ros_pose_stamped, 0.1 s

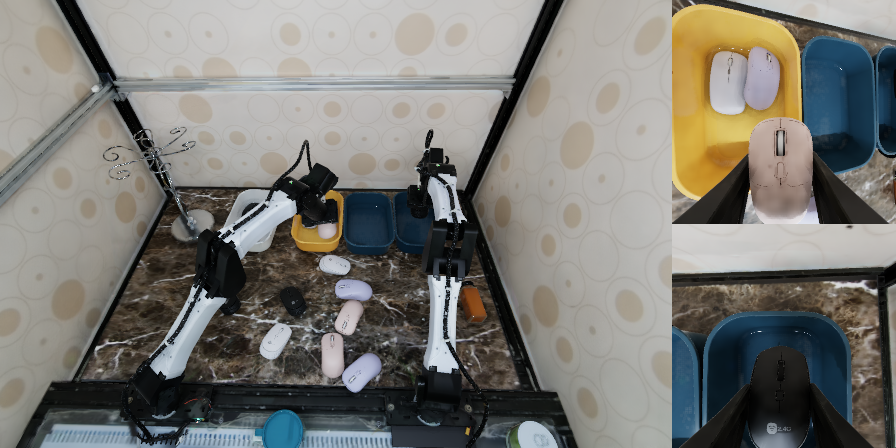R 595 -357 89, 43 -2 -90, -6 -100 -1, 58. L 495 -50 118, 43 -25 -87, -4 -96 26, 57. Camera -167 -97 858, 66 2 -75, 2 -100 0
right_pose: {position: {x: 0.5952, y: -0.3574, z: 0.0887}, orientation: {x: 0.975, y: -0.030, z: 0.221, w: 0.003}}
right_gripper: {position: 0.0580}
left_pose: {position: {x: 0.4950, y: -0.0496, z: 0.1182}, orientation: {x: 0.966, y: 0.011, z: 0.222, w: 0.134}}
left_gripper: {position: 0.0574}

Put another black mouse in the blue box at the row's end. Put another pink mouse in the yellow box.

right_pose: {position: {x: 0.6013, y: -0.3563, z: 0.1143}, orientation: {x: 0.968, y: -0.021, z: 0.251, w: 0.004}}
right_gripper: {position: 0.0454}
left_pose: {position: {x: 0.5027, y: -0.0460, z: 0.1202}, orientation: {x: 0.963, y: 0.016, z: 0.232, w: 0.136}}
left_gripper: {position: 0.0441}
